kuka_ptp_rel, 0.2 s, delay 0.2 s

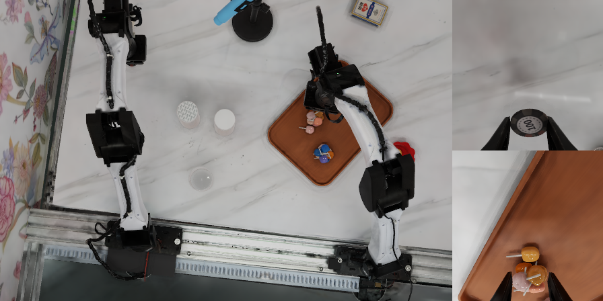R joints 24 132 112 -70 1 27, 403 -115 48, -1 0 -100, -7 -100 0, 37. L joints 10 142 128 -77 1 4, 468 392 55, 0 0 -100, 12 -99 0, 39. Camera 131 116 1333, 9 0 -100, 11 -99 1

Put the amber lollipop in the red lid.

R: PTP_REL {A1 -0.01, A2 0.35, A3 -0.78, A4 1.17, A5 -0.02, A6 -0.02}
R: GRIP(37.2)
L: GRIP(31.3)
